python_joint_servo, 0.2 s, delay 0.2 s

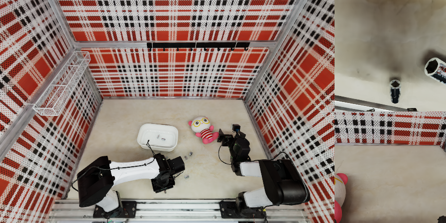R joints 3 85 16 57 5 -1, 379 -305 116, 97 -6 -22, -5 -100 4, 87. L joints -65 90 54 -56 7 -82, 87 71 44, -12 -3 -99, 29 -96 -1, 26. Camera -114 51 886, 64 0 -77, 0 -100 0
right.servo_j([0.052, 1.485, 0.272, 0.999, 0.094, -0.019])
right.gripper.move(0.087)
left.servo_j([-1.131, 1.564, 0.937, -0.971, 0.119, -1.424])
left.gripper.move(0.026)

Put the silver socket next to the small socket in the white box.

left.servo_j([-1.141, 1.613, 0.889, -0.870, 0.117, -1.438])
left.gripper.move(0.025)
